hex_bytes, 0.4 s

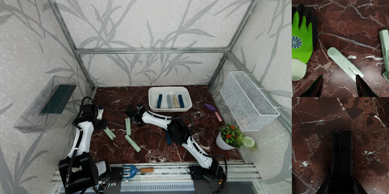R -51 864 493, 0 87 49, 100 0 1, 30. L -303 758 390, 0 91 41, 100 0 0, 54. Camera 882, -1 77 64, 100 1 0

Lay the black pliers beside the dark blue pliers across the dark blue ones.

94F86E52884D7FD77DB638008008008008008006DE
